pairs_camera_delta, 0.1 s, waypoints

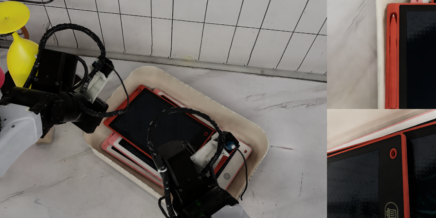R 52 99 777, 4 -32 95, 65 73 21, 43. L -145 -1 798, 33 2 94, 81 51 -29, 3. Camera 766, 1 -51 -86

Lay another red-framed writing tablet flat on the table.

R: position x=-15 y=-19 z=-26 rotation rx=+3.2 ry=-6.7 rz=+0.9 grip=+1 | L: position x=+4 y=+2 z=-1 rotation rx=-0.1 ry=+0.4 rz=+0.7 grip=-3
